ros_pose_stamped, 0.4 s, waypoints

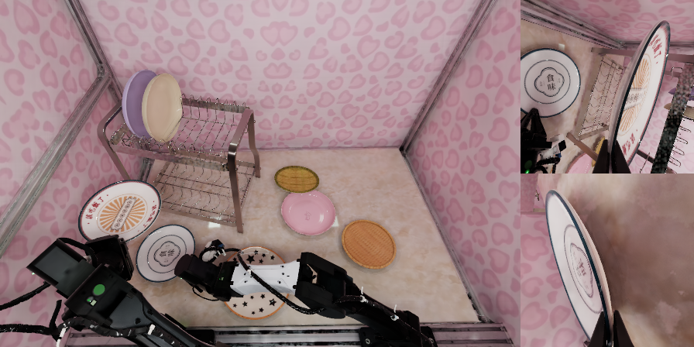R 206 311 43, 46 62 -63, -34 -53 -77, 5. L 167 398 306, 78 21 -59, 57 16 80, 5. Camera -116 64 895, 64 0 -77, -1 -100 -1
right_pose: {position: {x: 0.2064, y: 0.3106, z: 0.0427}, orientation: {x: -0.864, y: 0.264, z: -0.144, w: 0.404}}
right_gripper: {position: 0.0049}
left_pose: {position: {x: 0.1667, y: 0.3976, z: 0.3060}, orientation: {x: 0.543, y: 0.709, z: 0.358, w: 0.273}}
left_gripper: {position: 0.0050}

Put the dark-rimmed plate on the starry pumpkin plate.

right_pose: {position: {x: 0.1993, y: 0.2866, z: 0.1553}, orientation: {x: -0.876, y: 0.231, z: -0.118, w: 0.407}}
right_gripper: {position: 0.0000}
left_pose: {position: {x: 0.1666, y: 0.3977, z: 0.3059}, orientation: {x: 0.541, y: 0.710, z: 0.359, w: 0.273}}
left_gripper: {position: 0.0000}
